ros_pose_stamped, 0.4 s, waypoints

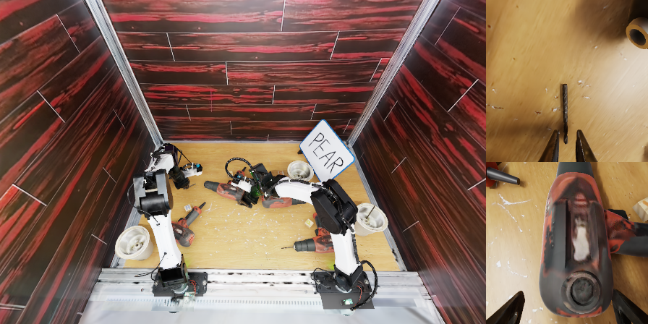R 354 67 49, 21 60 -78, 94 -33 -1, 83. L 425 354 26, 9 -15 -99, -87 -50 0, 14. Camera -134 62 897, 63 0 -78, 0 -100 -1
right_pose: {position: {x: 0.3539, y: 0.0671, z: 0.0486}, orientation: {x: -0.770, y: -0.543, z: -0.272, w: 0.195}}
right_gripper: {position: 0.0835}
left_pose: {position: {x: 0.4246, y: 0.3541, z: 0.0258}, orientation: {x: 0.863, y: -0.498, z: 0.075, w: 0.041}}
left_gripper: {position: 0.0142}

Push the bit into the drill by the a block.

right_pose: {position: {x: 0.3660, y: 0.0830, z: 0.0306}, orientation: {x: -0.768, y: -0.544, z: -0.277, w: 0.194}}
right_gripper: {position: 0.0838}
left_pose: {position: {x: 0.4266, y: 0.3541, z: 0.0138}, orientation: {x: 0.861, y: -0.502, z: 0.070, w: 0.038}}
